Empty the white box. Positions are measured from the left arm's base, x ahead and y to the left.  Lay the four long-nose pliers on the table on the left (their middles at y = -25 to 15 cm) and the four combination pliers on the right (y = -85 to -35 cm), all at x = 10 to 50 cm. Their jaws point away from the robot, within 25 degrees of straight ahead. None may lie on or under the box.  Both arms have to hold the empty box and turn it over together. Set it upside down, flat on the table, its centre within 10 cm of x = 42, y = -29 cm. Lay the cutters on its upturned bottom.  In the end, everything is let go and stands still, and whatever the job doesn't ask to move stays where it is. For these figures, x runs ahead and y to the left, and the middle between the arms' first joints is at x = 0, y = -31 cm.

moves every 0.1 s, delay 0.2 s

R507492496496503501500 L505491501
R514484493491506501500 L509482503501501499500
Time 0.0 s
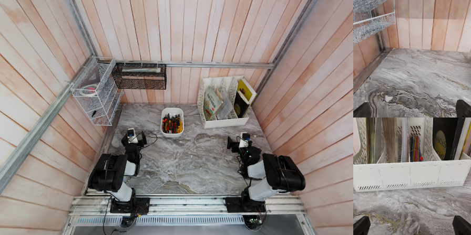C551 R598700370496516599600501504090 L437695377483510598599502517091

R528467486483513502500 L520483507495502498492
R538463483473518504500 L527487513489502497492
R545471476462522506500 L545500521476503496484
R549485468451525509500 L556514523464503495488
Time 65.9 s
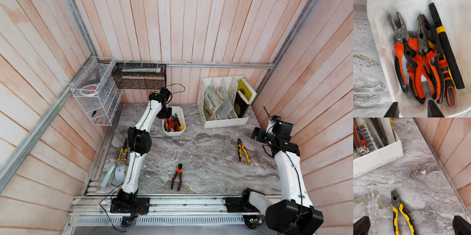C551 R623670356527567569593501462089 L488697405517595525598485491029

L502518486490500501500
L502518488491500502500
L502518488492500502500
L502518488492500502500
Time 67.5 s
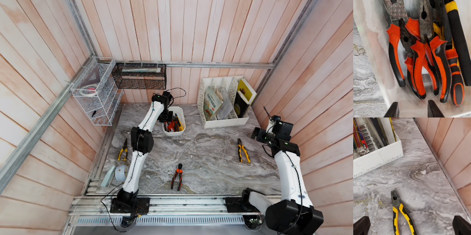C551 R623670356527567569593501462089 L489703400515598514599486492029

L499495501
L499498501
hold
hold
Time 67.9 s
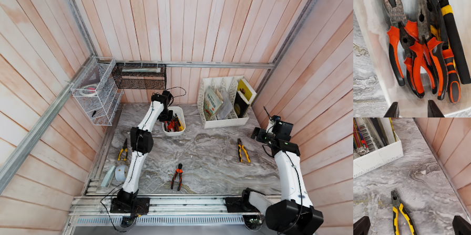C551 R623670356527567569593501462089 L489701400515598516599486492029

hold
L500503500
L501505500
L502510500
L503512501
L505515502500499500500
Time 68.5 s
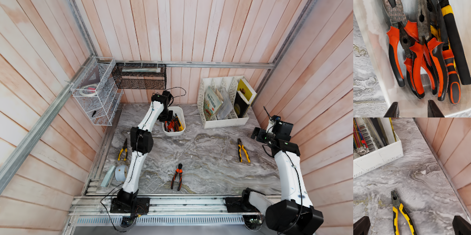C551 R623670356527567569593501462089 L489703400515598515599486492029

L507516504
L508520504
L508524504
L507523506
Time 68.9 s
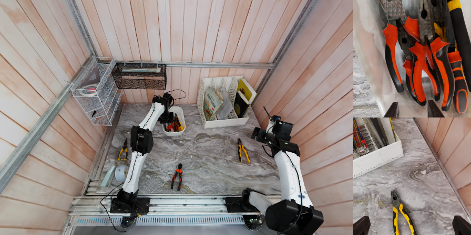C551 R623670356527567569593501462089 L490709400515598514599486493029

L506520507503499499500
L505516509503499499500
L504515507
L504511507
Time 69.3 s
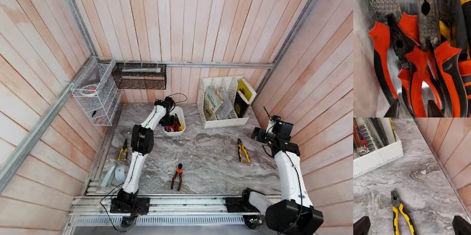C551 R623670356527567569593501462089 L491716400515598514599486493029

L503513504
L502511501
L501511500
L501511498
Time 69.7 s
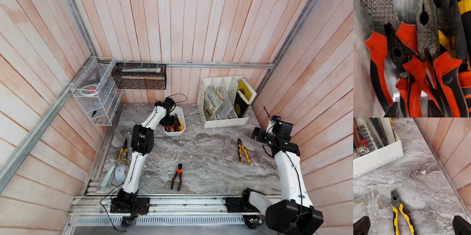C551 R623670356527567569593501462089 L492717402516597517599485493029

L501510498
L501510498
L500510498
L500510498
L500509498
L499509499
L499508499
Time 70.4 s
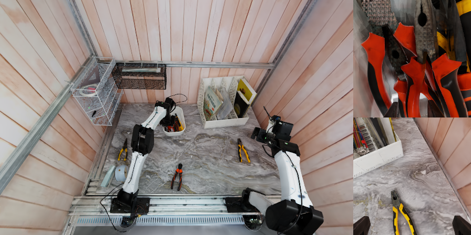C551 R623670356527567569593501462089 L492717402516597517599485493029

L499507499
L499507499
L499505500
L499502500
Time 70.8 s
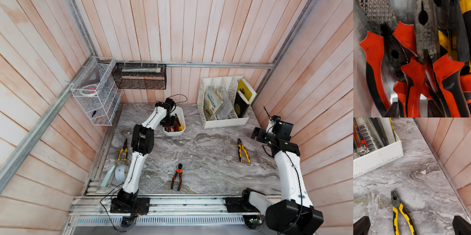C551 R623670356527567569593501462089 L492719402516597516599485493029

hold
L500498501
L500498501
L500498501
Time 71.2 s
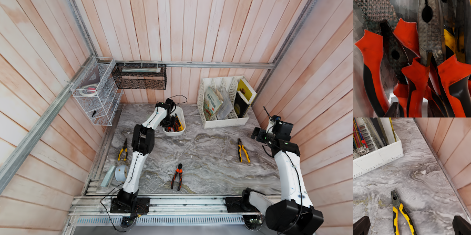C551 R623670356527567569593501462089 L492720402515598515599486493029

L500498501
L500498501
L500498501
L500498501
L500498500
L500498500
L500498500
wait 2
L500498500500500500471
L500498500500500500471
L502500500500500499485
L502501500500500499486
L501501500500500499486
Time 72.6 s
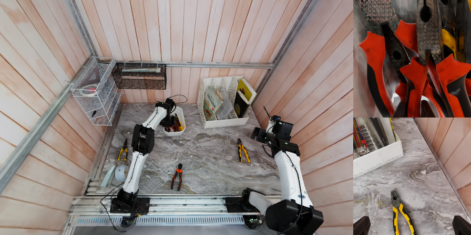C551 R623670356527567569593501462089 L492719402514598516599487493015

hold
hold
hold
hold
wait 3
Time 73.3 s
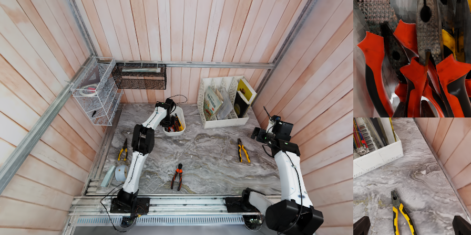C551 R623670356527567569593501462089 L492719402515598516599486493015

L500490500
L500480500
L501460500502500499490
L501444501504500499490
L499421495511499500490
L496407488516498501490
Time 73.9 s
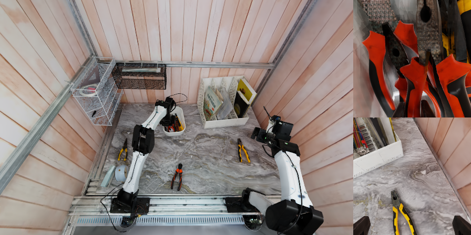C551 R623670356527567569593501462089 L492712403515597517599486493015

L489420471515498505490
L484425464516499506490
L479444460515499508490
L477462465514498509490
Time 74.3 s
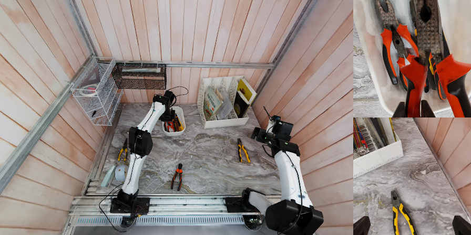C551 R623670356527567569593501462089 L491693394513596524599488492015

L474477465513498510490
L473484462512498510490
L471486458512498511490
L470485456513498511490
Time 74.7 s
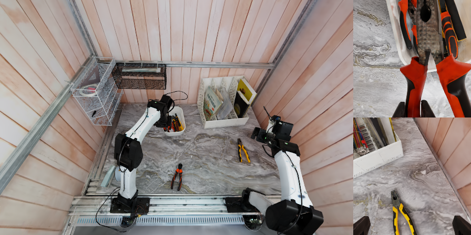C551 R623670356527567569593501462089 L483690377504596527600498491015

L469491455514498512490
L468499453513497513490
L468512454511497514490
L468522456509497516490
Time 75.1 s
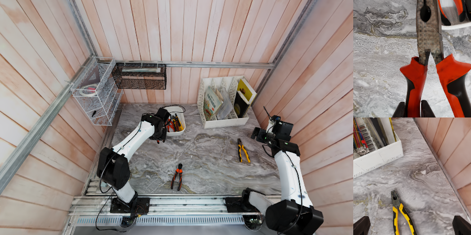C551 R623670356527567569593501462089 L473693357494595530599509490015

L471529464508497516490
L474533471508497517490
L479530483509497513490
L483526490509497509490
